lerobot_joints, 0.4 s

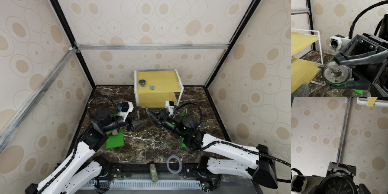R joints 60 63 42 30 -1 82, 205 29 366, 50 85 14, 18 5 -98, 47. L joints -32 43 43 -1 38 1, 190 68 369, 35 -94 -1, -94 -35 1, 77. Camera -119 53 876, 64 0 -77, 0 -100 1
{"right_j1.pos": 59.7, "right_j2.pos": 62.7, "right_j3.pos": 41.6, "right_j4.pos": 29.9, "right_j5.pos": -0.6, "right_j6.pos": 81.6, "right_grip.pos": 50, "left_j1.pos": -31.7, "left_j2.pos": 43.3, "left_j3.pos": 43.3, "left_j4.pos": -0.6, "left_j5.pos": 38.1, "left_j6.pos": 0.7, "left_grip.pos": 82}

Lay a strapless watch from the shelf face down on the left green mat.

{"right_j1.pos": 59.7, "right_j2.pos": 62.7, "right_j3.pos": 41.6, "right_j4.pos": 29.9, "right_j5.pos": -0.6, "right_j6.pos": 81.6, "right_grip.pos": 44, "left_j1.pos": -34.6, "left_j2.pos": 47.3, "left_j3.pos": 44.3, "left_j4.pos": 2.2, "left_j5.pos": 34.4, "left_j6.pos": 0.6, "left_grip.pos": 82}
